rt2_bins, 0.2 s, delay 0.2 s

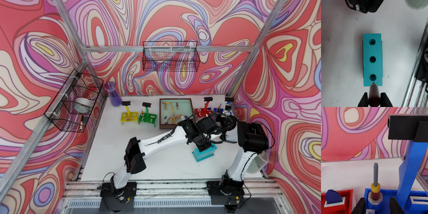R 482 -391 107, 98 -13 -13, -13 -99 1, 30. L 182 -177 202, 15 -46 -87, -94 -34 1, 13. Camera -122 58 885, 64 0 -77, -1 -100 -1

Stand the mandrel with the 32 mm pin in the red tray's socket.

0 115 137 139 145 132 127 170 135 127 134 113 133 135 233
